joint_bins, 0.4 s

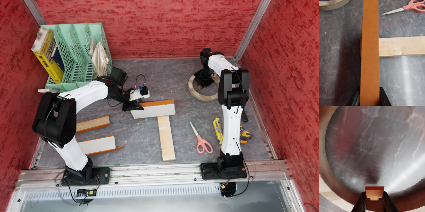R joints 3 134 110 -60 -2 59, 478 -279 34, 10 2 -99, -82 -56 -10, 20. L joints -23 99 66 -35 39 58, 302 60 113, 1 -68 -73, -100 -2 1, 22. Camera -164 -1 848, 53 -3 -85, -4 -100 1

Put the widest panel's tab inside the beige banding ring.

128 128 121 136 128 129 47 128 128 128 128 128 128 0
